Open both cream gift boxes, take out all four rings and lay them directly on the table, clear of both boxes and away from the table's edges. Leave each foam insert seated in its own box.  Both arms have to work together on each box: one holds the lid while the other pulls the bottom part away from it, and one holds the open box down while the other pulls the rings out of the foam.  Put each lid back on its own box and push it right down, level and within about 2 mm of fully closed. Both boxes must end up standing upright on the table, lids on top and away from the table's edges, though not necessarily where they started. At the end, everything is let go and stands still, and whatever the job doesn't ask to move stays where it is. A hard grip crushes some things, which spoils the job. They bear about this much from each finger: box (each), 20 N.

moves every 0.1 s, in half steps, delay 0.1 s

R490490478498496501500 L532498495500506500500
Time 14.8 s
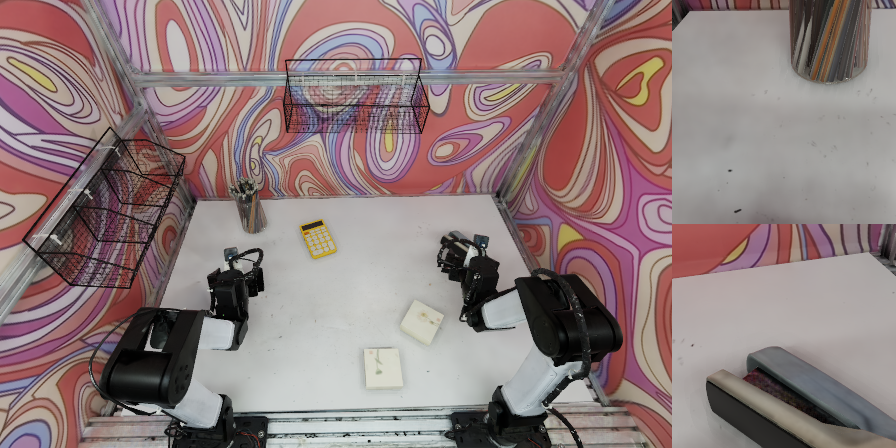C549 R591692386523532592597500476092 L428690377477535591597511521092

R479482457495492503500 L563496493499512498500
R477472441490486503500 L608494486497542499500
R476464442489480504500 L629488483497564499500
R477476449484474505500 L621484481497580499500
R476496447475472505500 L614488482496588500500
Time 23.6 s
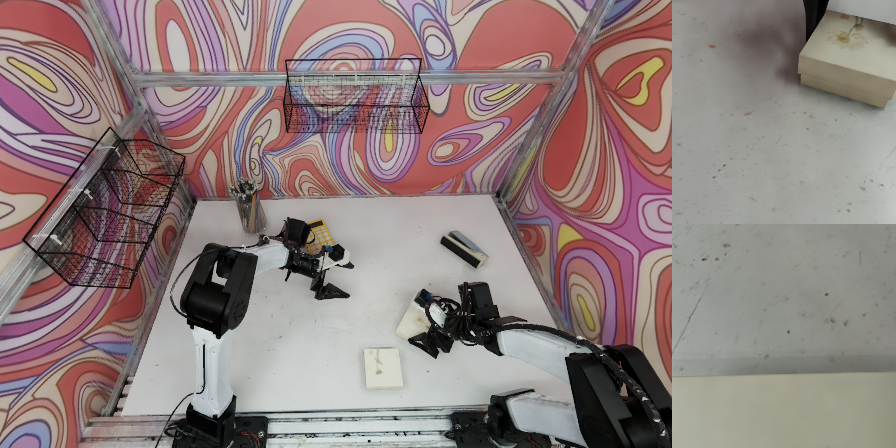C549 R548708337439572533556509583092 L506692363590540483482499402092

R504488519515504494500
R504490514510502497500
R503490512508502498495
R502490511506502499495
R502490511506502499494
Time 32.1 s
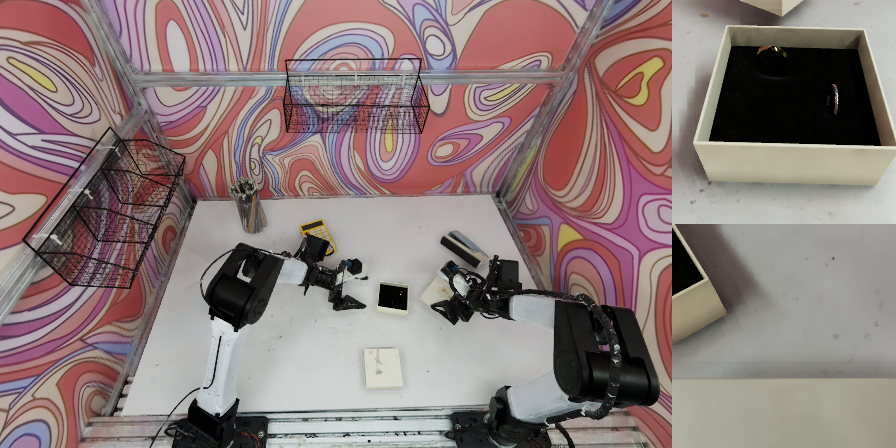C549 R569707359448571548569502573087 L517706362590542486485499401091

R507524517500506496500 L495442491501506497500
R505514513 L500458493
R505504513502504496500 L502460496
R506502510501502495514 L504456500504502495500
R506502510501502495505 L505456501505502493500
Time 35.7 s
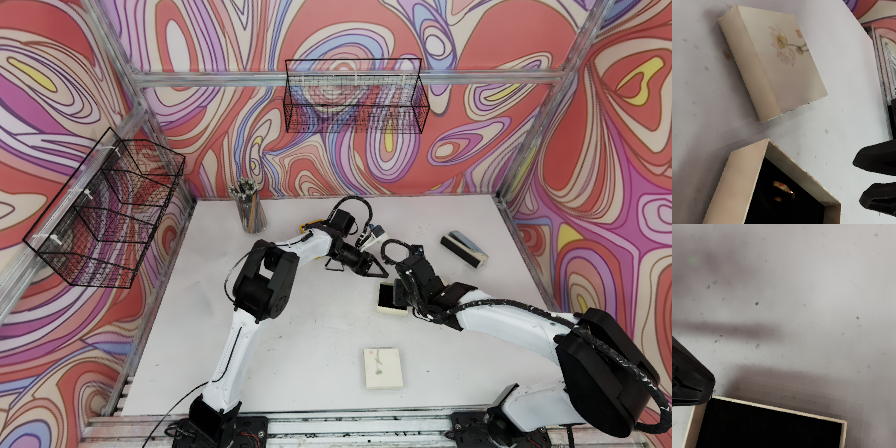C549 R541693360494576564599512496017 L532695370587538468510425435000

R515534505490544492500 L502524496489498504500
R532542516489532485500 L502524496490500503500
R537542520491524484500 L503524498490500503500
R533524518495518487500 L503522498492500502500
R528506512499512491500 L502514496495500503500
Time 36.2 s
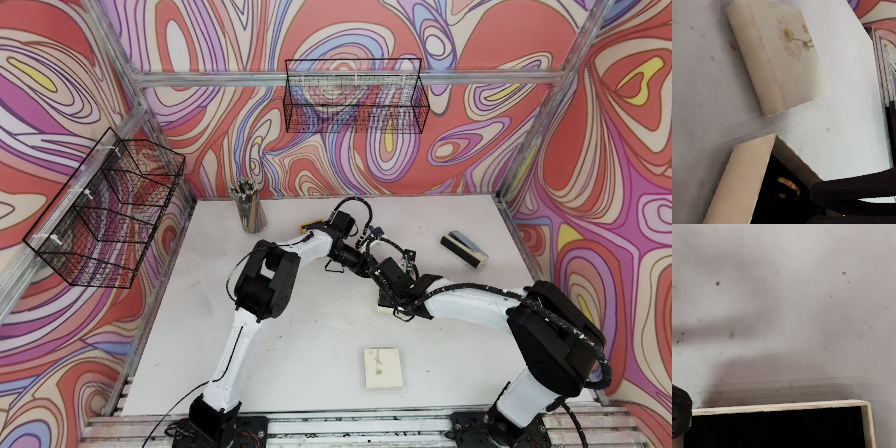C549 R539702361509582557597507475017 L532697370586538467511422438000

R520492507503508494500 L501504497
R517490506503506494500
R519490505503506494500
R517490506503504494500
R516492507504504495500
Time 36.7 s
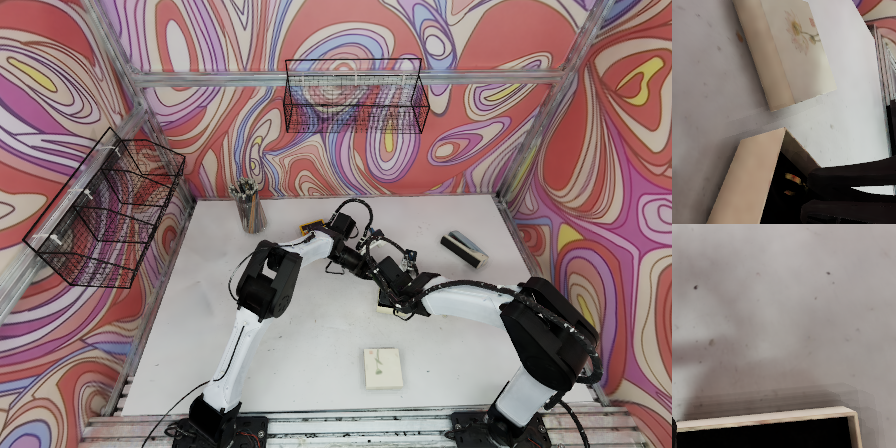C549 R540703362512582556596505472017 L532699369586539466512421440000

R512492505
R506494503
R503496501
hold
hold
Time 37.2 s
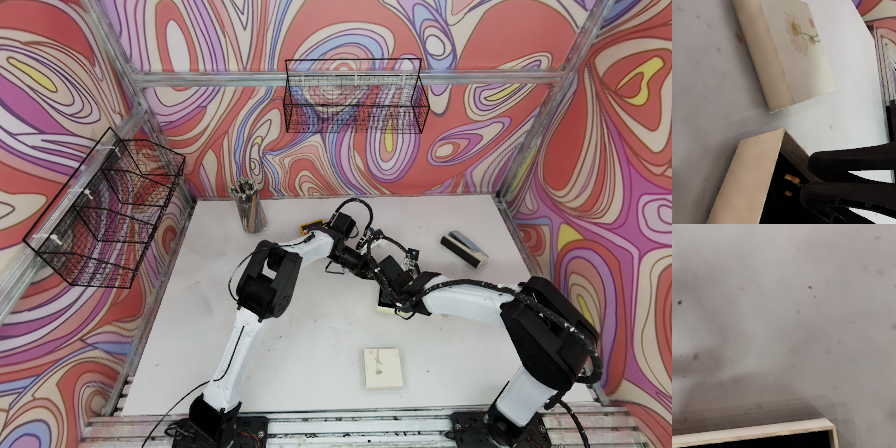C549 R542702362515581557595503470017 L533698369586539466512421440000

hold
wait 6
R496504498 L500506496498500501507
R493506495 L499510491
R493518492496500498500 L499516491497500502500
R495528491494500497500 L499524491495500503500
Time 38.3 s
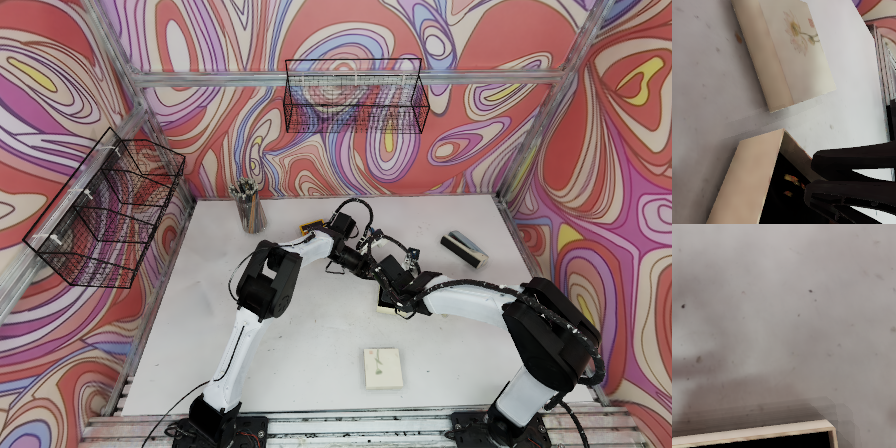C549 R542702363515581557595504470017 L533698369586539466512421440000

R499536491492500493500 L498528492493500504500
R500546488488500491500 L496532493493500504500
R500544488489500493500 L496528493493500504500
R499534491492500493500 L497518495
R496518493496500498500 L497516495
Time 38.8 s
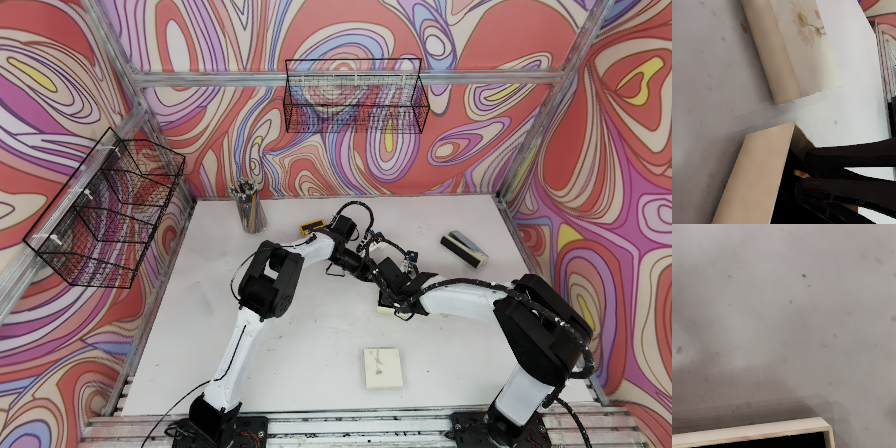C549 R543705362517582554595500470017 L533701368585539465512420441000

R495512496 L497516495
R495512496497500499495 L497516495
R495512496497500499495 L497516495
R495512496497500499495 L497514495
R495512496497500499495 L497514495
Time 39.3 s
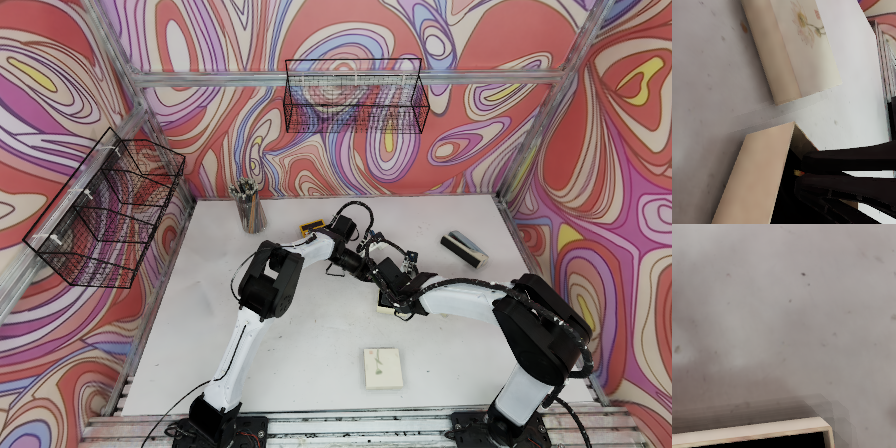C549 R543705362517582554595500470012 L533701368585538465512420441000

R495512496497500499495 L498514497
R495512496497500499495 L498514497
R497512495 L496514498
R497510495 L496514498
R497510495 L496512498
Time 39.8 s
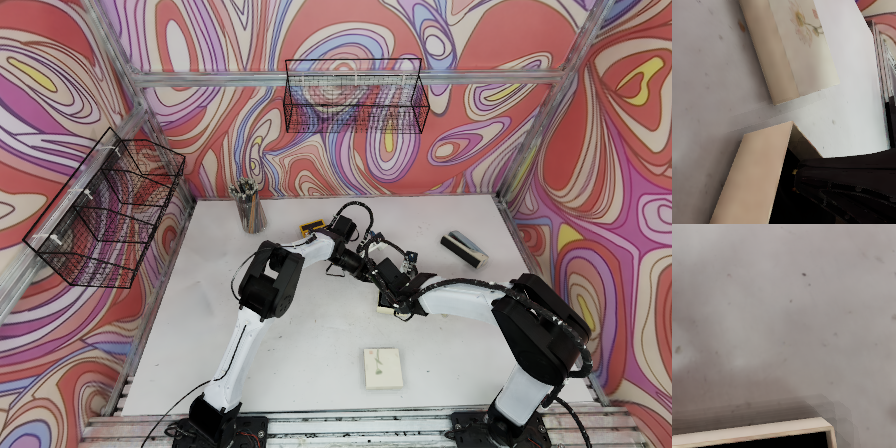C549 R543705362517582555595500470002 L533701368586538465511419442000

R497510495 L496512498
R496502498497500502507 L496512498
R495494499498498504500 L496512498
R493482500501498506500 L496512498
R490470503505498509500 L497512499
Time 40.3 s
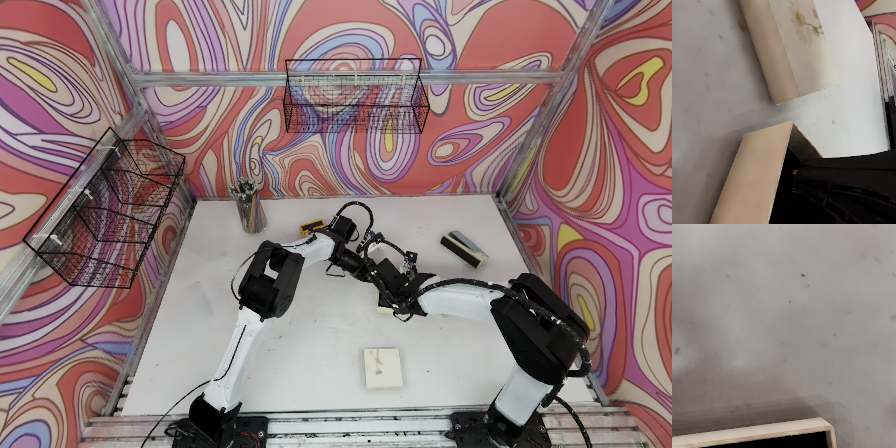C549 R543705362518581555595500469003 L533701368586537465511419442000

R489454504510498513500 L497510499
R486436508515498517500 L497510499
R487426510516498519500 L499510498
R488422512518500519500 L499508498
R492438510515500514500 L499508498
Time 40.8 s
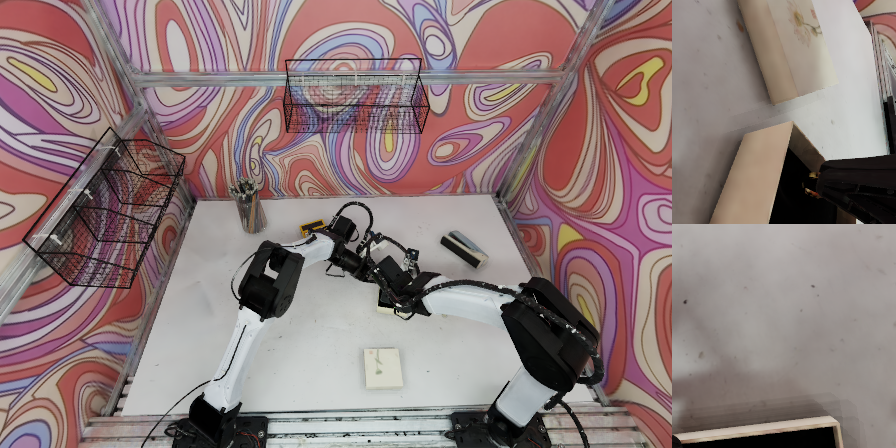C549 R541701362514581558595505470003 L533701368586537464511419442000

R495456507512500509500 L499508498
R497466506508500507500 L499508498
R499468505508500507500 L499508498
R499468505508500507500 L499508498
R499468505508500507500 L499508498
R499472505507500505500 L499508498
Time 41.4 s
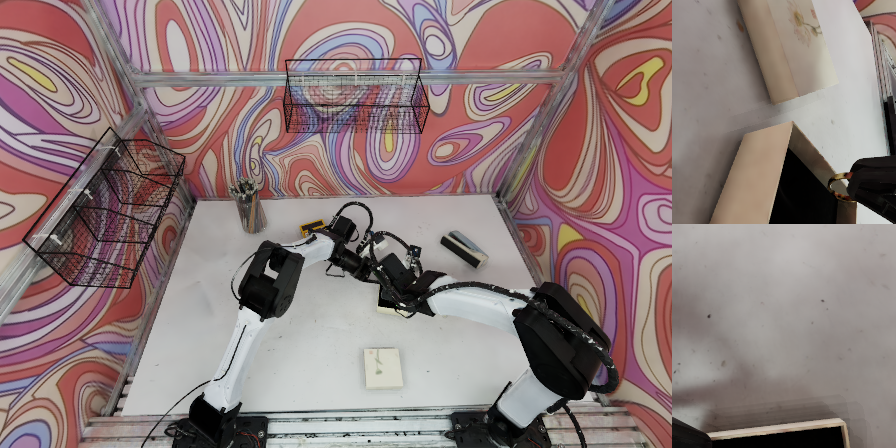C549 R541697363511579560595509470003 L533701368586537464511419442000

R499484503 L499508498
R499494503 L499508498
L499508498
L499508498
L499508498
L497508499
R525498523500500496500 L499508498
R550498545498502489500 L499508498
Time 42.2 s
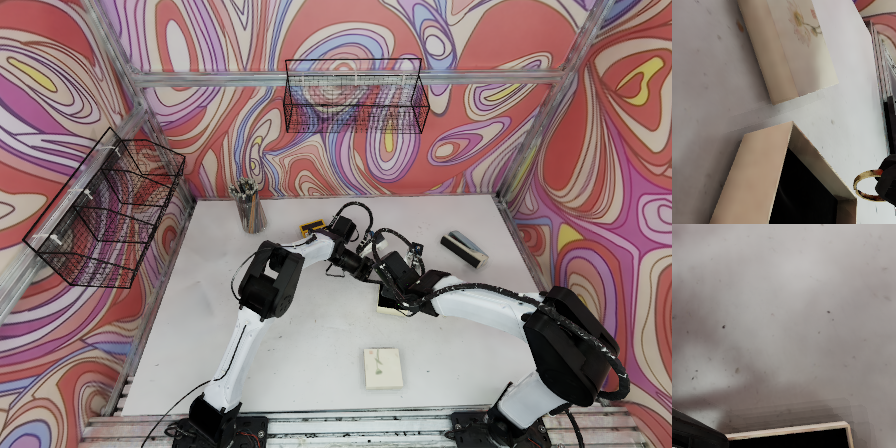C549 R540694363509578562595512471003 L533701368586537464511419442000

R581496575494502469500 L499508498
R599496595489500449500 L499508498
R597522594482496434500 L499508498
R602548579478496423500 L499508498
R586572552479496436500 L497508499
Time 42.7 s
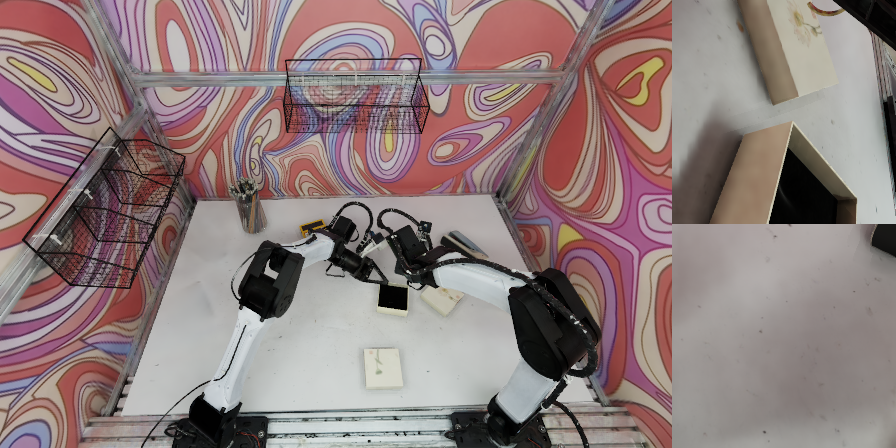C549 R555693380527576560594492467003 L533701368586537464511419442000

R569576534483496452500 L499508498
R543558519489496469500 L499508498
R526544513492498479500 L499508498
R517542502491500484500 L499508498
R518546494489500485500 L499508498
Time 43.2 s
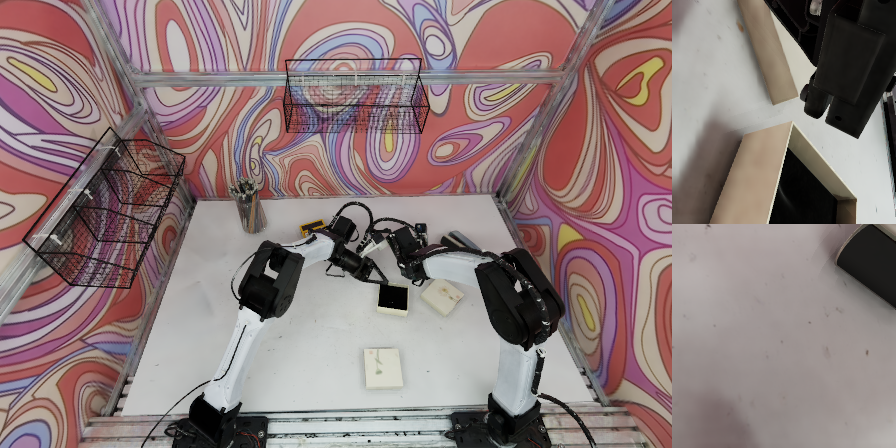C549 R564704385542573554590468472003 L533701368586537464511419442000

R516536495491502489500 L499508498
R514524496493502492500 L499508498
R512516497496502493500 L499508498
R512514497496502493500 L499508498
R512516497496502493500 L499508498
R512516497496502493500 L499508498
R511514498496502493500 L499508498
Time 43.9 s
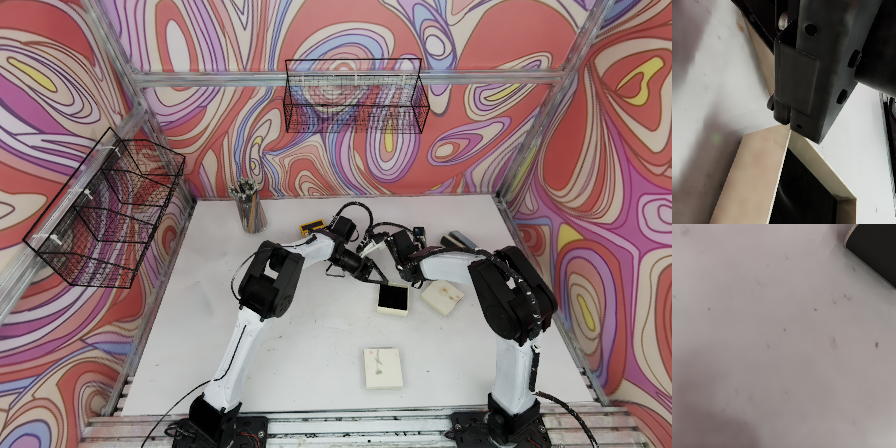C549 R565708385545573552590465473003 L533701368586537464511419442000

R509510499 L497508499
R504504500 L499508498
R502504499 L499508498
L499508498
R501504497 L499508498
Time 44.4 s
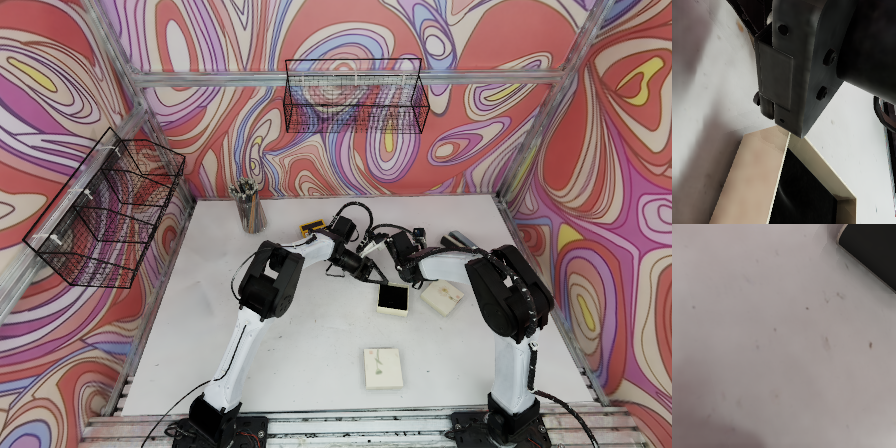C549 R566709385547572551588462472003 L533701368586537464511419442000

R501504497 L499508498
R501504497 L499508498
R501504497 L499508498
R498504497 L499508498
R498504497 L499508498
R498504497 L499508498
R498502497498498501516 L499508498
R498502497498500501516 L499508498
R495498496499498503510 L499508498
R492492498 L499508498
R487480494 L499508498
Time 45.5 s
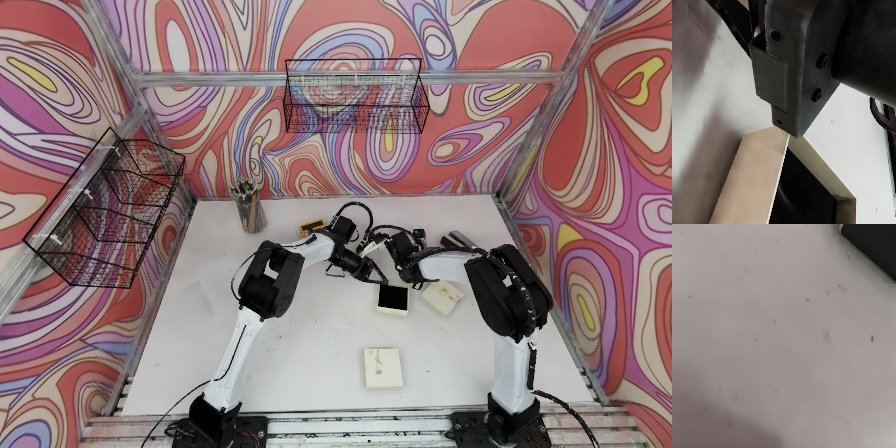C549 R566710384547573550588461473018 L533701368586537464511419442000

R481468488 L499508498
R482446489 L499508498
R481424491506500503500 L499508498
R483406498509500504500 L497508499
R487396505512502505500 L499508498
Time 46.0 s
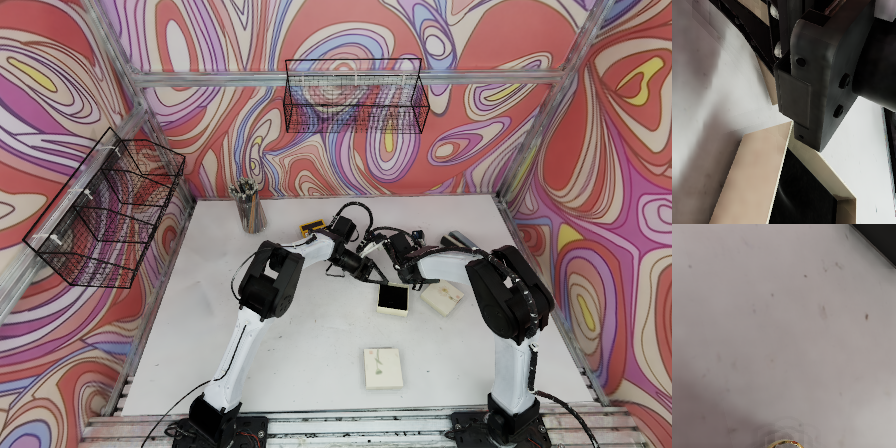C549 R565708381548574547588459476018 L533701368586537464511419442000

R471412487511486507500 L499508498
R455432463507470508500 L499508498
R445448449502444511500 L499508498
R441458454500424516500 L497508499
R441462467502410520500 L499508498
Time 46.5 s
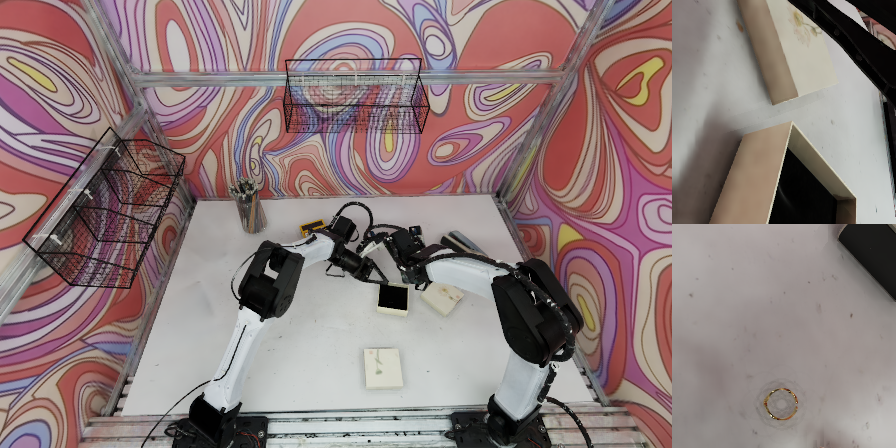C549 R560697375538576553592462490018 L533701368586537464511419442000

R436462477504400523500 L499508498
R430462483505390525500 L497508499
R425464483505384525500 L499508498
R420466477505380525500 L497508499
R416466471506376526500 L499508498
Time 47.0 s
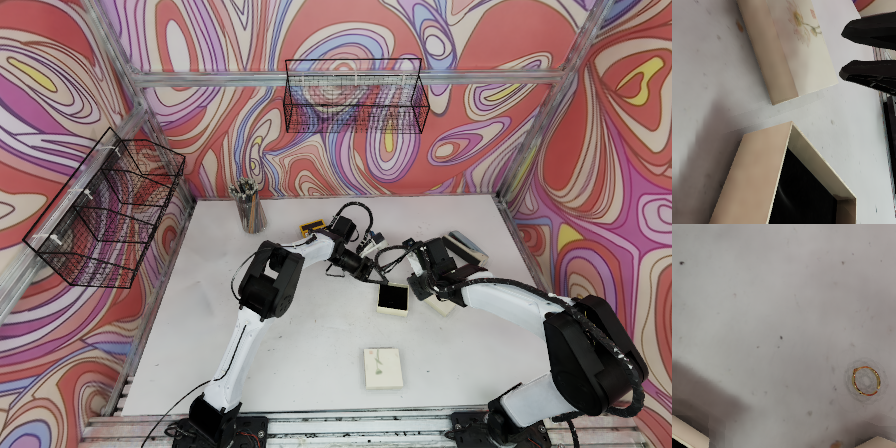C549 R554696367495583556586475545018 L533701368586537464511419442000

R413470458504374527500 L499508498
R410472446504374527500 L497508499
R403478434503388526500 L497508499
R399486430504404523500 L497508499
R415502445498434517500 L499508498
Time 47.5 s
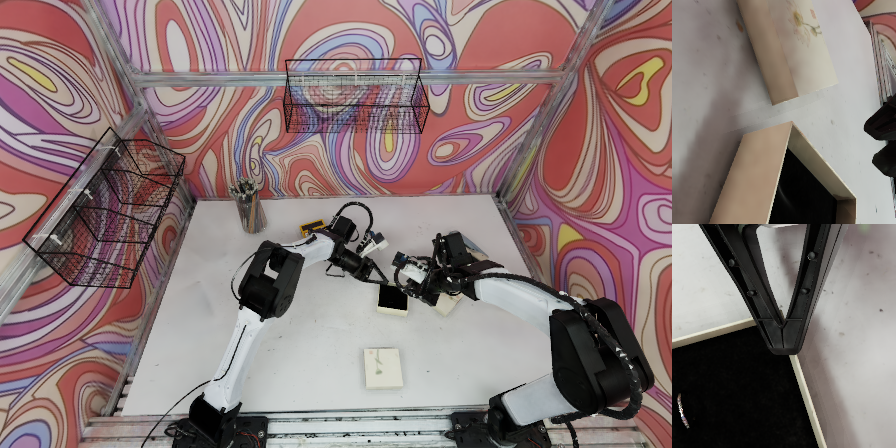C549 R543695360453582534543487590018 L533701368586537464511419442000

R432514463493456511500 L499508498
R449522484491472508500 L497508499
R459524496491482505500 L497508499
R468508500497486506500 L497508499
R472492500501490509500 L499508498
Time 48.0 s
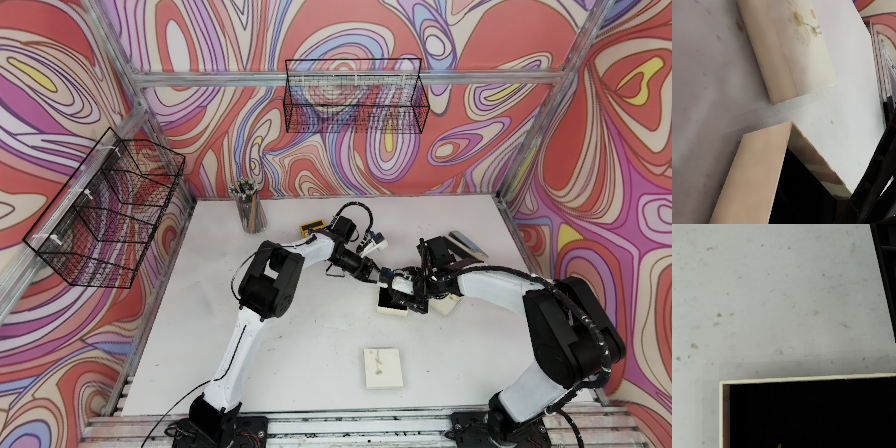C549 R534703354447583515522496597018 L533701368586537464511419442000

R478480501503492510500 L497508499
R479476500506494510500 L497508499
R479478500505494509500 L499508498
R481480499505494509500 L497508499
R482480501505494509500 L499508498
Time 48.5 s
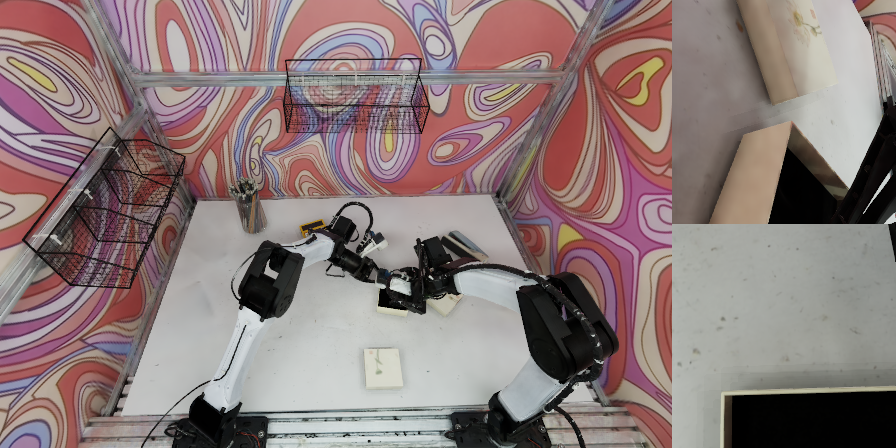C549 R533704354446583513521497598018 L533701368586537464511419442000

R488482503504496507500 L499508498
R491484505506498506500 L497508499
R496486505505498504500 L497508499
R498490504 L499508498
R499494503 L499508498
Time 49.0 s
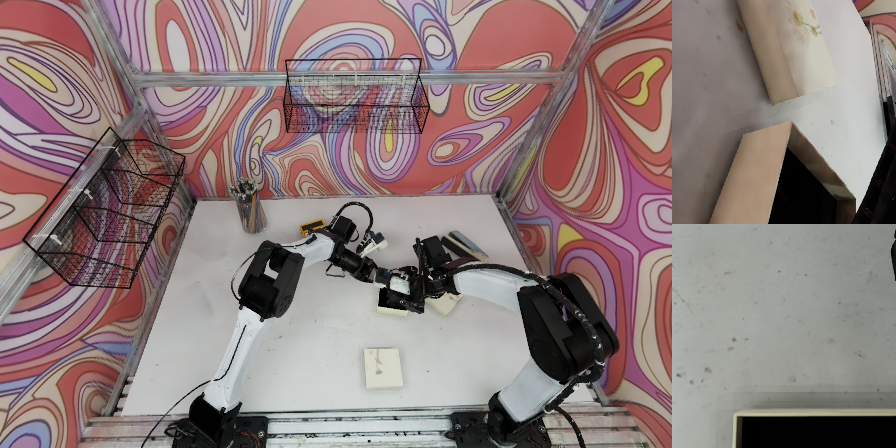C549 R531702354443581513518497598018 L533701368586537464511419442000

L499508498
L497508499
L497508499
R503502501499502498500 L499508498
R503504501499504498500 L499508498
R504514500495504496500 L497508499
R505526497493504495500 L497508499
R506536494490504494500 L497508499
R507544492486504492500 L499508498
R507546489486504492500 L499508498
R508540490487504494500 L499508498
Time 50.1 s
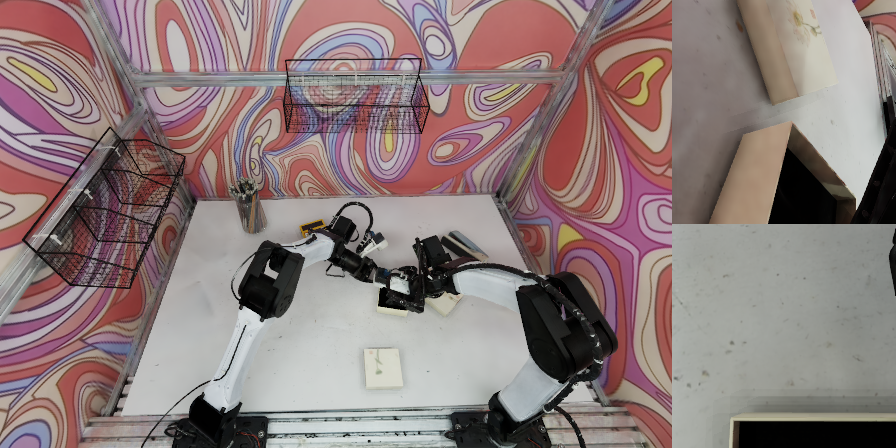C549 R531703354443581513518497598018 L533701368586537464511419442000

R507526492493504495500 L497508499
R506518494493504495500 L497508499
R506520494493504495495 L499508498
R508520493493504495495 L499508498
R507520492493504495494 L497508499
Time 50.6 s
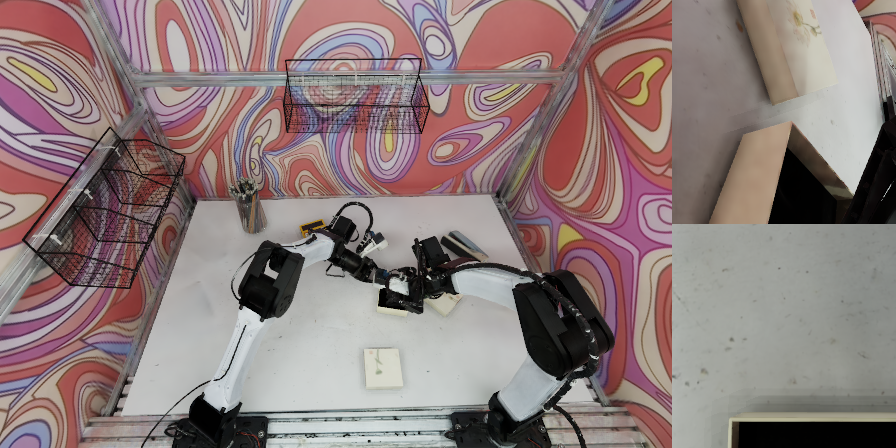C549 R531704354443581512518498598016 L533701368586537464511419442000

R508520493493504495495 L497508499
R507520492493504495495 L497508499
R507520492493504495495 L499508498
R506520494493502495495 L499508498
R506520494494502494500 L497508499
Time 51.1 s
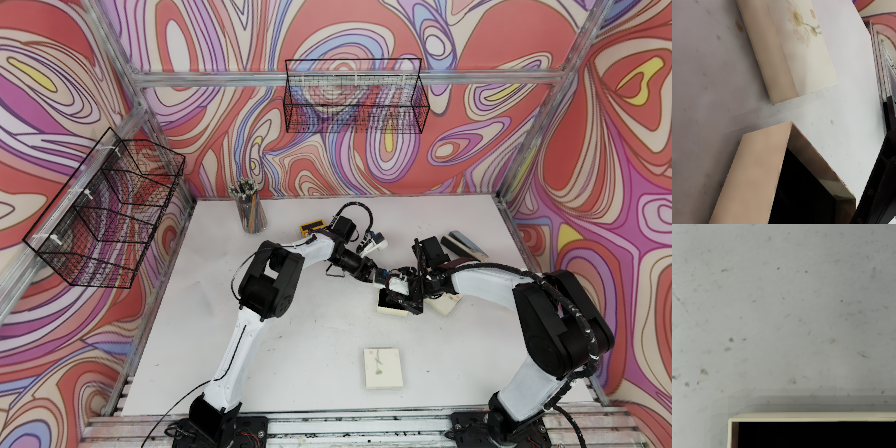C549 R531704354443581512519499598001 L533701368586537464511419442000

R506518494495502496500 L497508499
R505518493495502496500 L497508499
R506516494495500496500 L497508499
R506510494498500497507 L497508499
R505502497501500497500 L497508499
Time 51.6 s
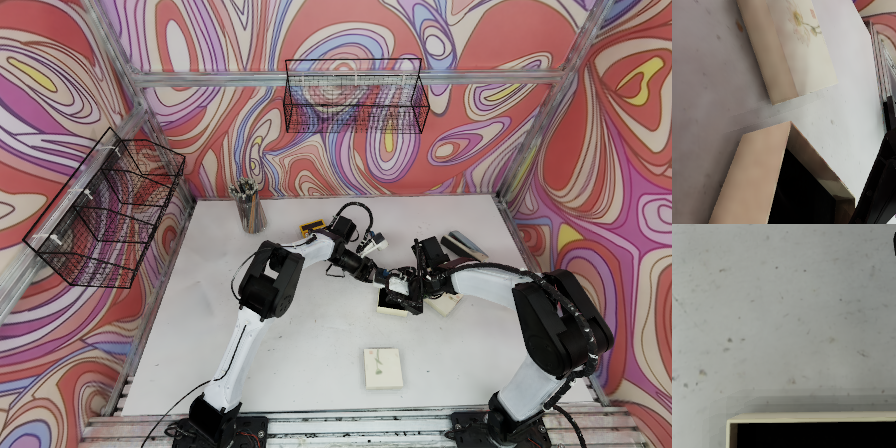C549 R531704354443581512520499598001 L533701368586537464511419442000

R504490500504500500500 L497506499
R502476503509500499500 L497508499
R500460504513500502500 L499508498
R500444507519500505500 L497508499
R499432510522500506500 L497508499
R497424511524500509500 L497508499
R497438511519500509500 L497508499
R497456506513498506500 L499508498
